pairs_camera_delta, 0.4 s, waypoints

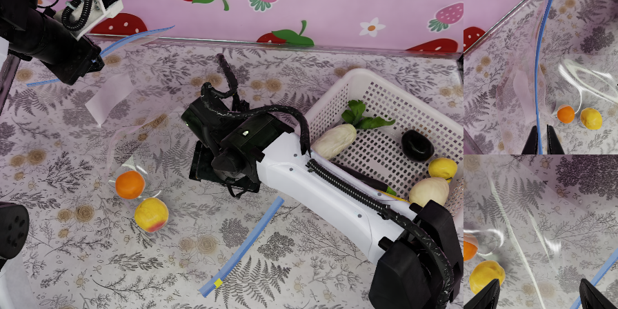R -19 34 788, -18 19 97, 97 22 14, 74. L -216 -144 673, 29 8 95, 72 64 -27, 8. Camera 839, 2 -48 -88

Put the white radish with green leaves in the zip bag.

R: position x=+144 y=-66 z=-7 rotation rx=-5.0 ry=+1.3 rz=+24.0 grip=-4 | L: position x=+0 y=+0 z=+0 grip=-8
